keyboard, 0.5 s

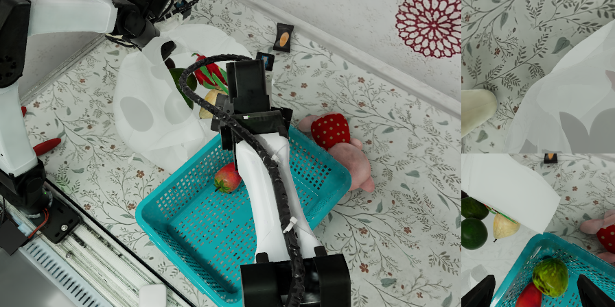R 40 635 427, 5 77 64, 98 9 -20, 87. L -168 729 688, 13 87 48, 68 27 -68, 3. Camera 795, 0 88 48, 100 0 0

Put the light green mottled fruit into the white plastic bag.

R> d26 f11 s17 k1 j1 z4 L> x3
